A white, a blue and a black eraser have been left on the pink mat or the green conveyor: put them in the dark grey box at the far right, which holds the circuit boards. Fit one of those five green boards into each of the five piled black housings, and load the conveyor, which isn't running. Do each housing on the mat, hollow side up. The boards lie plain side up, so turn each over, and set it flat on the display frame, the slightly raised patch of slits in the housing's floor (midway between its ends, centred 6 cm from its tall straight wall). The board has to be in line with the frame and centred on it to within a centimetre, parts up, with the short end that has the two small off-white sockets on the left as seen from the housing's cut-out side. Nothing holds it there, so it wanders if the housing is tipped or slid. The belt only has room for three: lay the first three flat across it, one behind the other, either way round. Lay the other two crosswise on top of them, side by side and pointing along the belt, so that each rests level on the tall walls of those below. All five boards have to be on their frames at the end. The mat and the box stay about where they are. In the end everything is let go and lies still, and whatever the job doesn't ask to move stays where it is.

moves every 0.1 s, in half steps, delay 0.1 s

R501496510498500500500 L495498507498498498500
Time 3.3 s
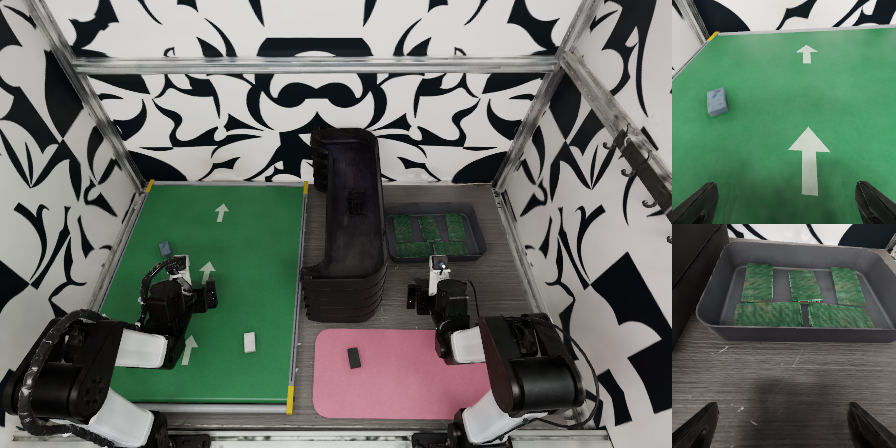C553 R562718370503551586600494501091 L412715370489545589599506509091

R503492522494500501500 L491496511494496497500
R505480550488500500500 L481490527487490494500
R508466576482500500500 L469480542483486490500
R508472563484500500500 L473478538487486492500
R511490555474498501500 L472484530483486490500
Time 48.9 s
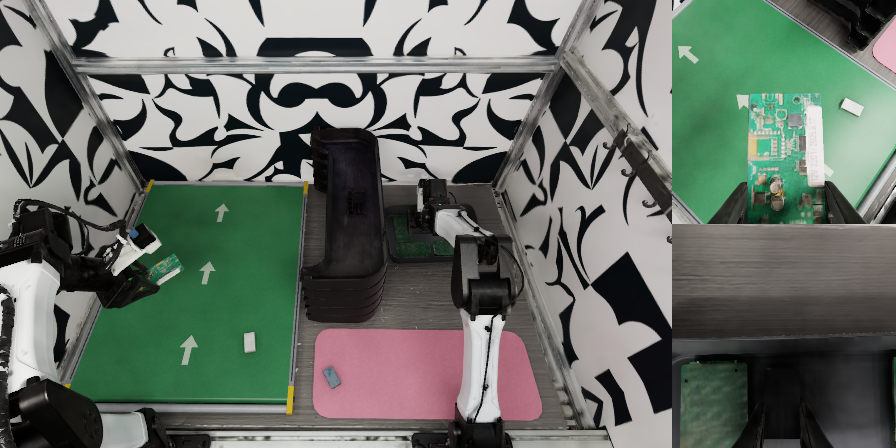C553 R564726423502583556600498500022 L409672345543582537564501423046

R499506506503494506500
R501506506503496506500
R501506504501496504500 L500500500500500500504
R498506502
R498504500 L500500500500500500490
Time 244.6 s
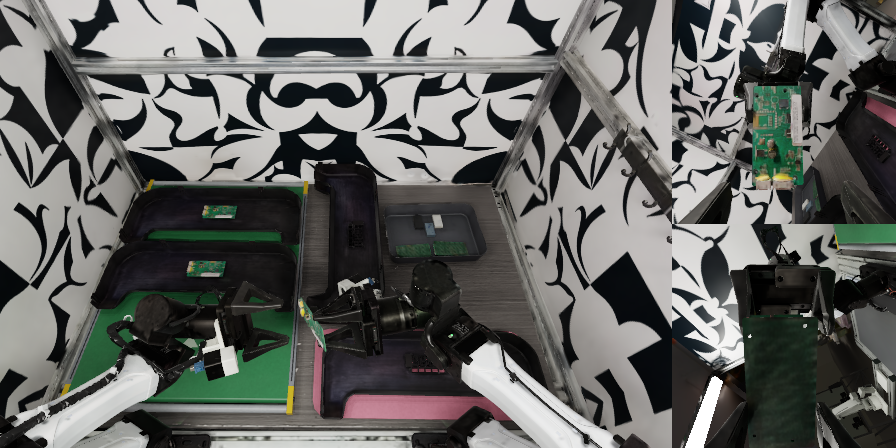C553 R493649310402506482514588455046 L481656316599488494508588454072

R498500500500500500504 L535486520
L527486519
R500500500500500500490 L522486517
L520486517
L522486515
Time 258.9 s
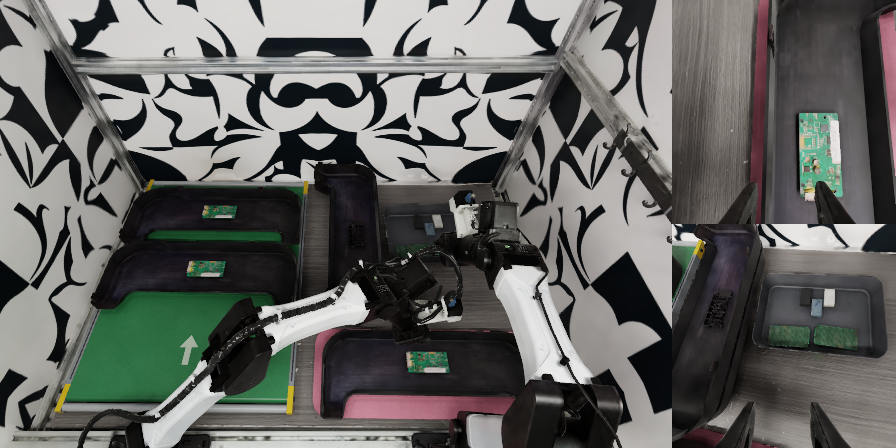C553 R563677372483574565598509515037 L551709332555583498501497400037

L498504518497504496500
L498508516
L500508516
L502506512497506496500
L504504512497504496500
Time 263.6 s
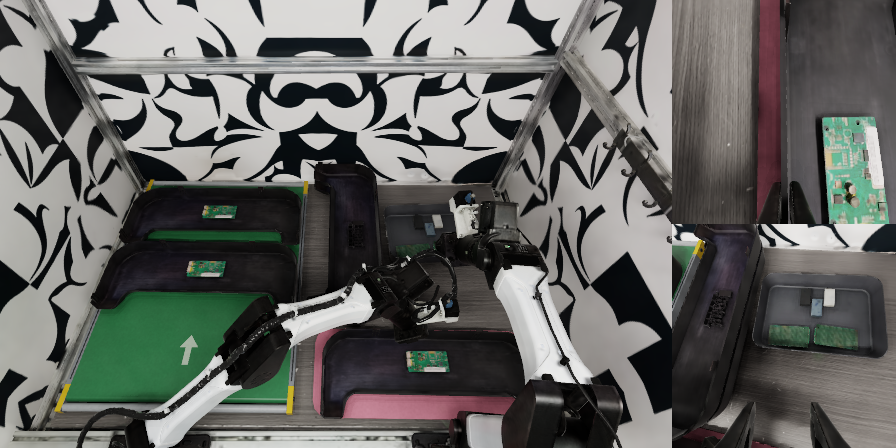C553 R563677372483574565598509515037 L554721336556583494498494400004

L499500504
L499496504
L499492504
L499482504
L499472504
L501462504
L501452504
L501450506497498496497
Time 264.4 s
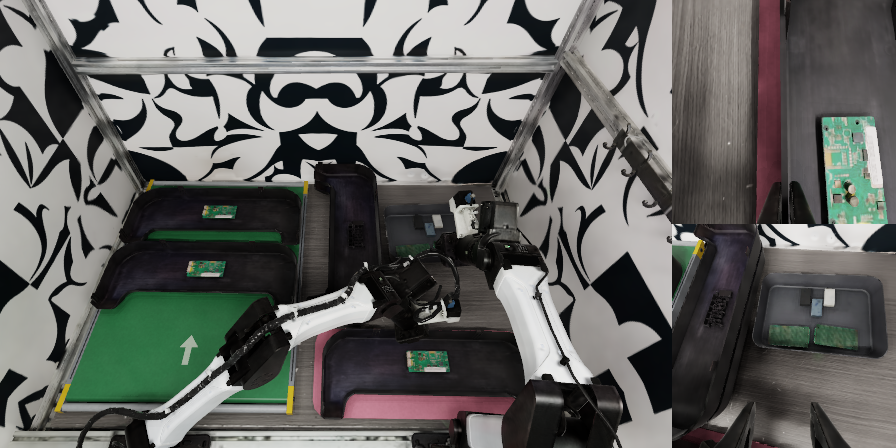C553 R563677372483574565598509515037 L554720336554584495499495400004

L503450508495500495497
L507456505493500493497
L510458501493502491497
L510460499493502491497
L510460499493502491497
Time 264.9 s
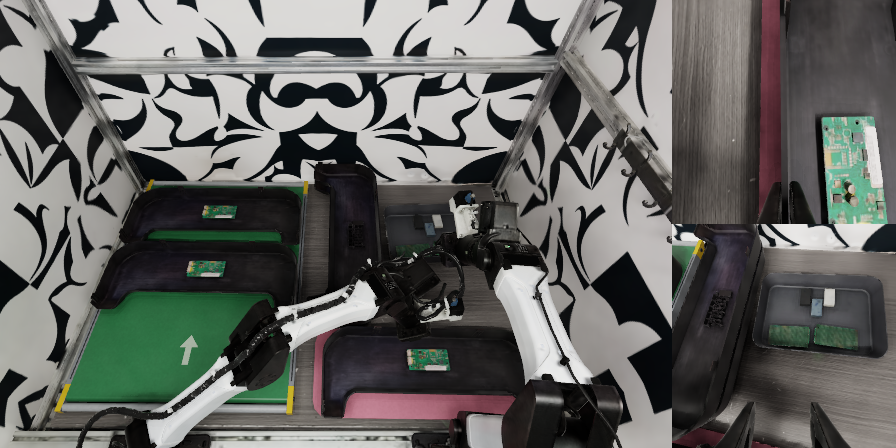C553 R563677372483574565598509515037 L554718336551586496500495400004

L508462499492502489497
L508462499494502489497
L508462499494502489497
L508464499494502489497
L508464499494502489497
L508464499494502489497
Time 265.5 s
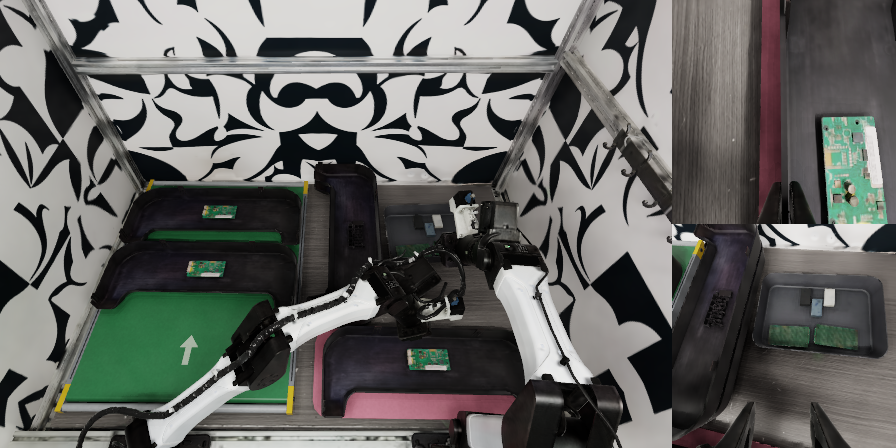C553 R563677372483574565598509515037 L554718336551586495500494400004

L510464499496502488497
L510466497499502490497
L512468496501502492497
L510470499503502492497
L508470499503502494497
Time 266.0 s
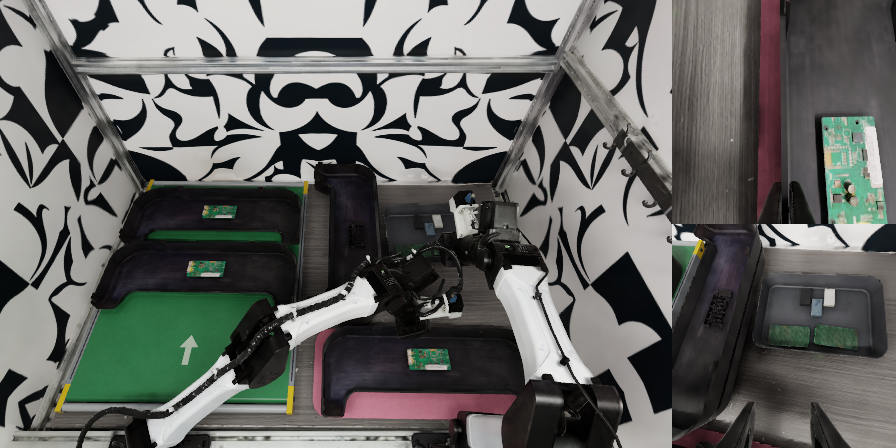C553 R563677372483574565598509515037 L554717336552585492500491400004

L506476501503500494497
L506478501503500496497
L504484503
L502494502
hold
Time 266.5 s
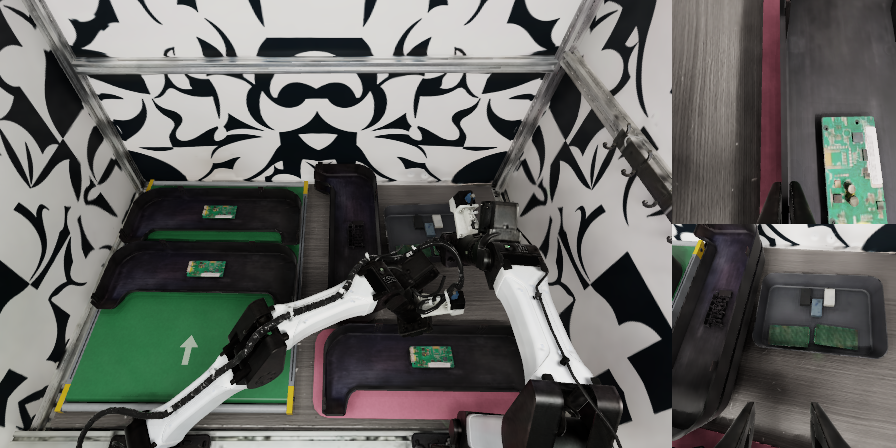C553 R563677372483574565598509515037 L555714336555583492499492400004

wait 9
L492496499
L486488498500502500497
L467468492
L450450488500506500497
L436438490
L431434497502504498497
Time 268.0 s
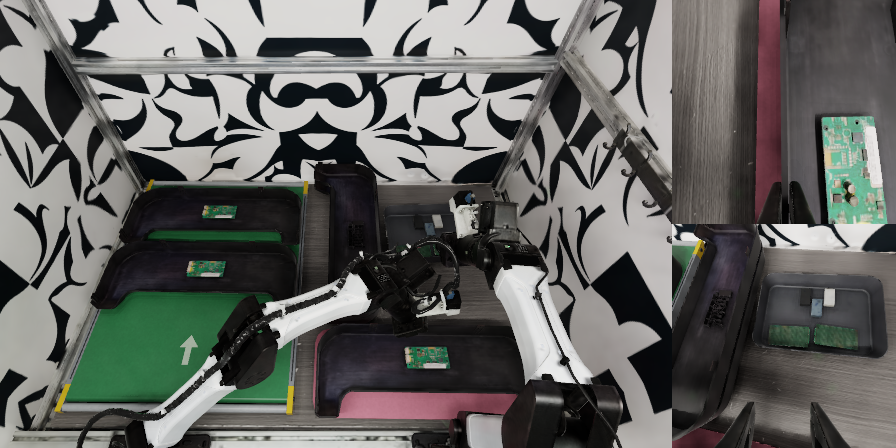C553 R563677372483574565598509515037 L550709335554584492499492400004

L427442500
L424458504498500500497
L422472506496498503497
L418482509497496504497
L440494506
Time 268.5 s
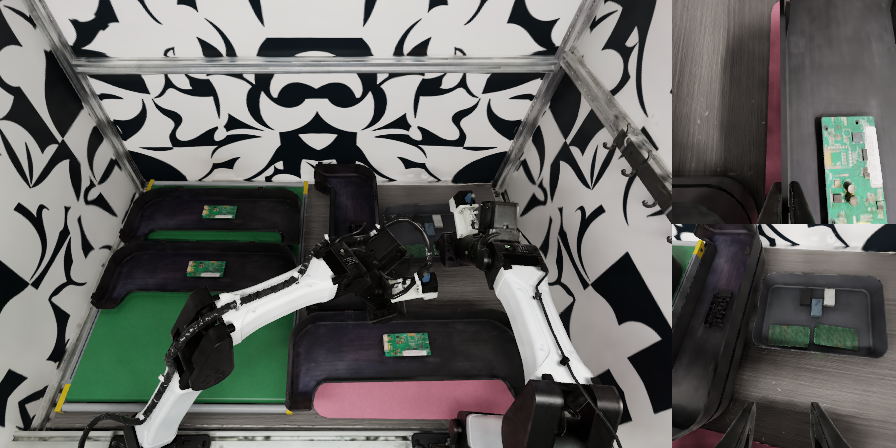C553 R563677372483574565598509515037 L536694337556582496502494400004

L436496506496498503497
L430498507
L414500507495500505497
L433500509495500505497
L430502503495502505497
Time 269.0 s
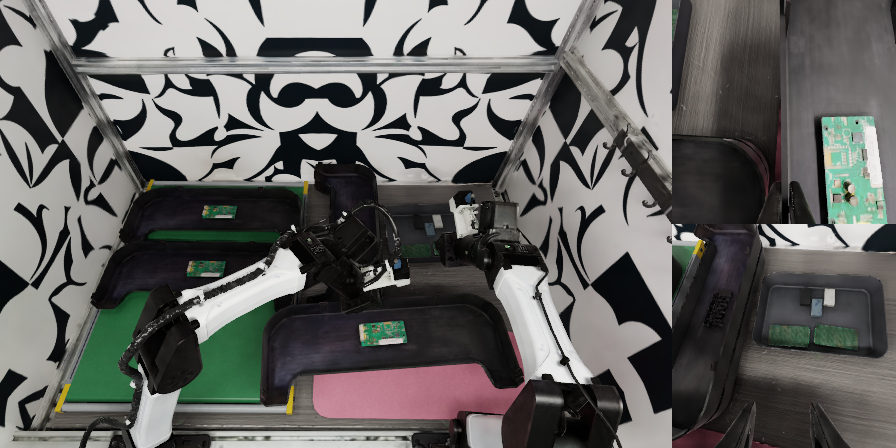C553 R563677372483574565598509515037 L522689341557582500507495400004

L425508498495508505497
L410516492491510507497
L428516489491512507497
L424516492491512505497
L421520486491516505497
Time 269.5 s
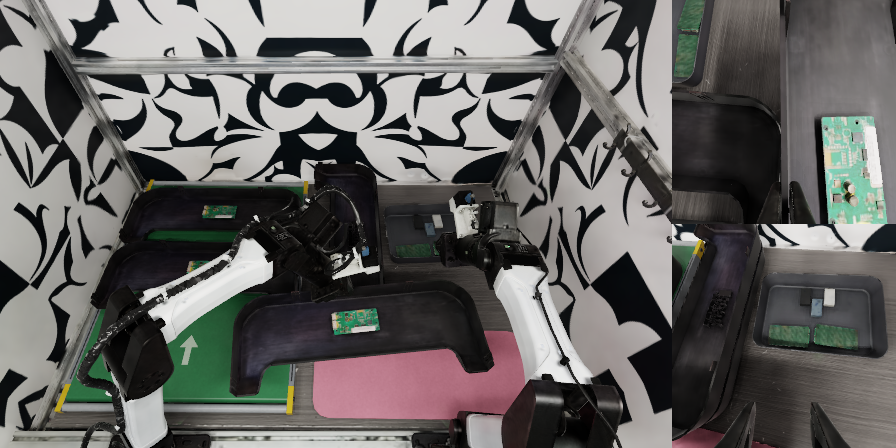C553 R563677372483574565598509515037 L508685346557582502509497400004

L409524480489518508497
L424524478489518508497
R495502505 L424524476489518506497
R489504510 L419526470487520506497
R486508516498500500500 L409528466485522506497
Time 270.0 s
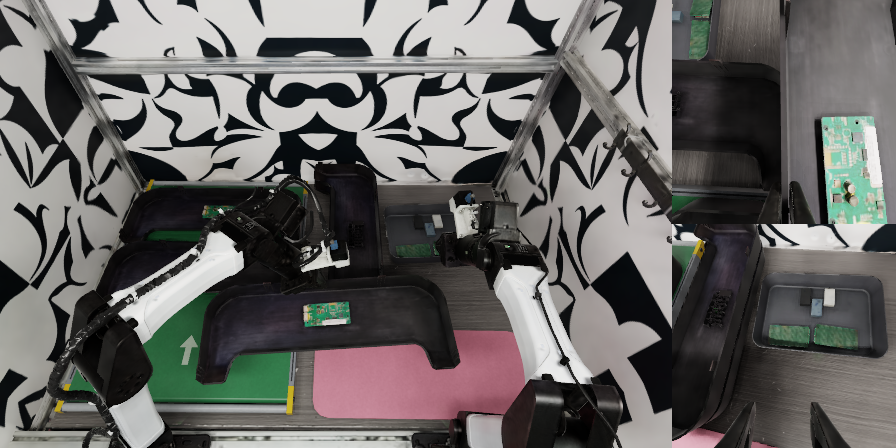C553 R563678372483575564598509515037 L494683348557582502504499400004

R490506515 L423528468485518506497
R477506527498504498500 L423528466485518506497
R469502538500506498500 L420530462483520506497
R460502550499506496500 L412530459480520505497
R472494544504508497500 L426530459480518505497
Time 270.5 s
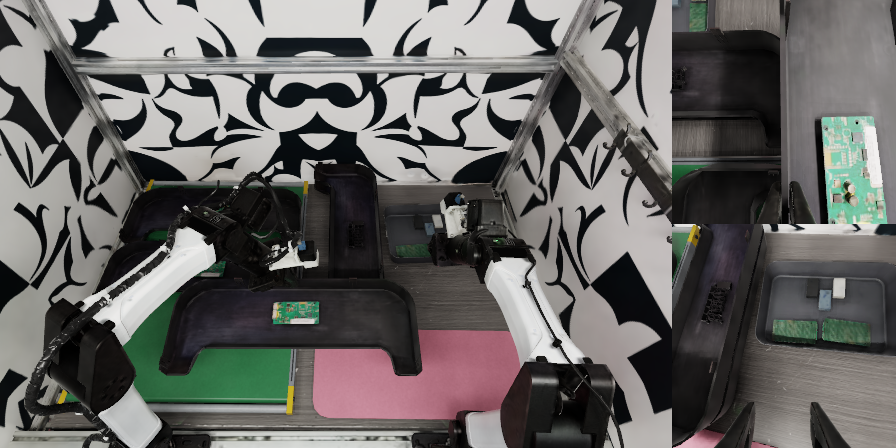C553 R559683374483579559598511514037 L478683349556583500499501400004

R468494551503510496500 L425530455480518505497
R461496558503512496500 L423530452478518503497
R449502569503512496500 L414532449476520503497
R461502556504512497500 L427530451476516503497
R463504553504514497500 L429532449476516503497
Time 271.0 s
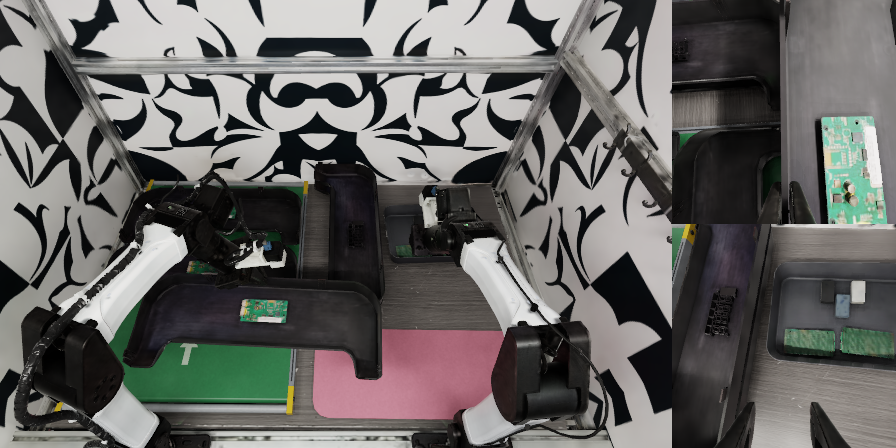C553 R550688382485582556599510512037 L462683350555584500495504400004

R461502558505514495500 L428532445474516501497
R448504567505514495500 L418534442472516500497
R457502556505512495500 L430532445472514500497
R460506552506514497500 L434534444471512498497
R462506551506516497500 L434536444471512498497
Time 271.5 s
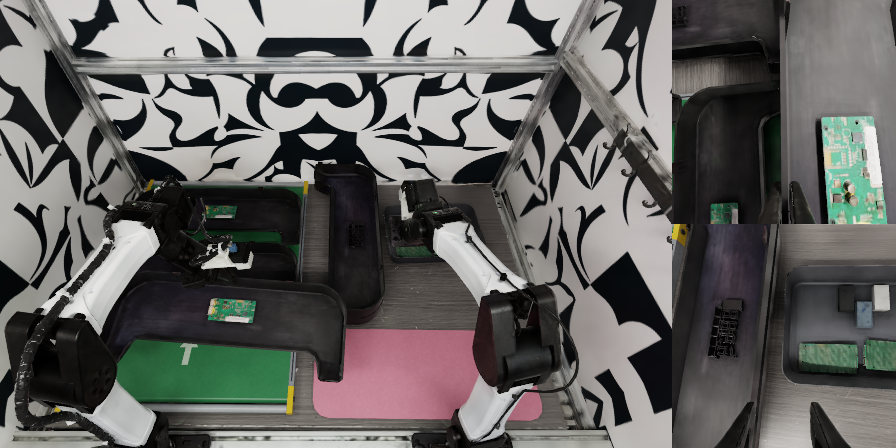C553 R541693390490584553599508507037 L446685351553585501492506400004

R453510559505514495500 L426540443469510498497
R460506550505512495500 L440538445467508496497
R469508540506512497500 L443544447467506496497
R478506531506512497500 L441552447465502497497
R480504533508510497500 L439558450461500495497
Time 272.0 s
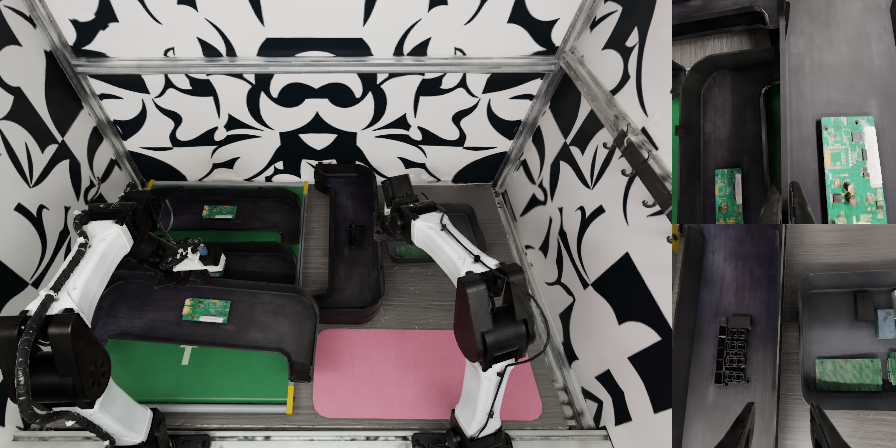C553 R534698397494585553600506502037 L432686352553585504492509401004

R480502529508508497500 L447556451461500495497
R483498524508506497500 L461556451461502495497
R489492522508504497500 L473550449461502493497
R491488521510504499500 L479548448461502493497
R490488519510504499500 L481548450461500493497
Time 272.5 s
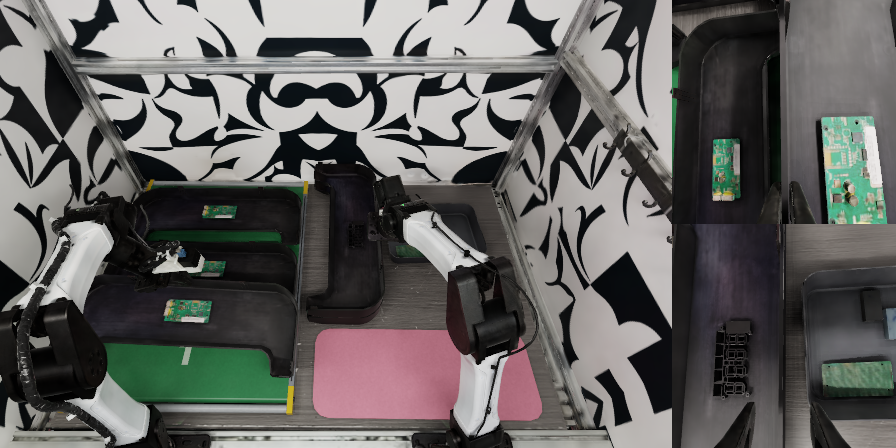C553 R532701399496585552600505499037 L421690353552585506496510401004

R490490517508504499500 L485544450461500493497
R490492515508502497500 L491542449461500493497
R492494515506502497500 L493542450462502491497
R492492515506502497500 L493542450462500491497
R492492515506502497500 L494542452462500491497
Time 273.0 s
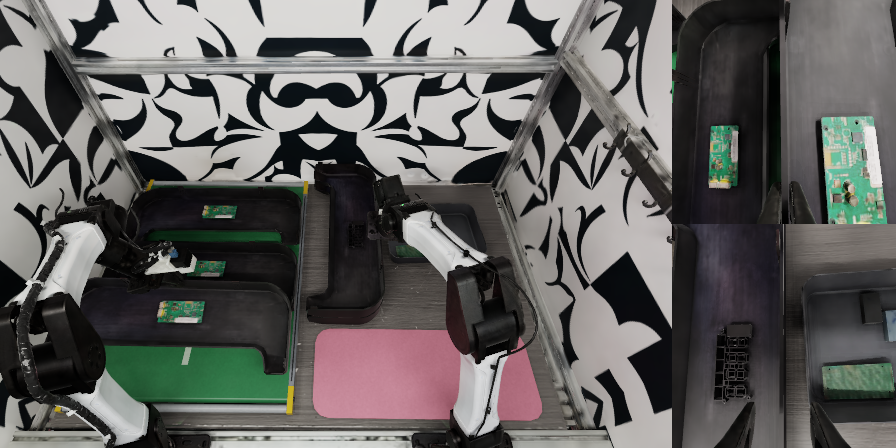C553 R532701399496585553600505498037 L416692354552585507499509400004

R492490515508502499500 L496540452462500491497
R492488515508502499500 L504538451462502491497
R492490513506502499500 L508536451464504491497
R495492509 L510534450464504491497
R499496506 L510534450464504491497
